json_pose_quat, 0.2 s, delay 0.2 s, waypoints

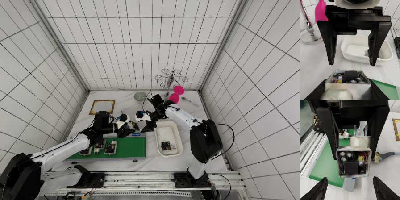R 268 -9 171, -22 77 -60, 97 25 -3, 77. L 258 48 174, 27 -88 -39, -95 -30 3, 59. Camera -54 -65 800, 65 0 -76, 0 -100 0
{"right": {"position": [0.268, -0.009, 0.171], "rotation": [0.364, -0.552, -0.702, -0.264], "gripper": 0.077}, "left": {"position": [0.258, 0.048, 0.174], "rotation": [0.334, 0.677, -0.487, 0.439], "gripper": 0.059}}

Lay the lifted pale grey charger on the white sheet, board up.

{"right": {"position": [0.253, -0.087, 0.173], "rotation": [0.319, -0.578, -0.711, -0.242], "gripper": 0.078}, "left": {"position": [0.304, 0.120, 0.167], "rotation": [0.292, 0.718, -0.426, 0.467], "gripper": 0.045}}
